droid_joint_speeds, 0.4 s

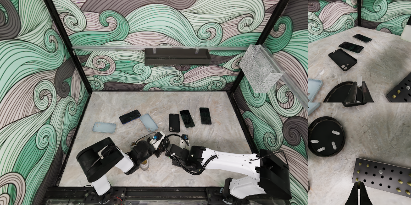R joints 65 82 48 -40 23 70, 177 -76 88, 47 6 -88, -10 -99 -12, 4. L joints -49 97 19 66 0 0, 257 3 116, 64 -74 -22, -76 -65 -1, 10. Camera -135 62 908, 64 0 -77, 0 -100 0

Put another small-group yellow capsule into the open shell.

[-0.33, -0.27, 0.05, 0.11, -0.48, -0.86, 0.98, 0.00, 0.00, 0.00, 0.00, 0.00, 0.00, 0.93]
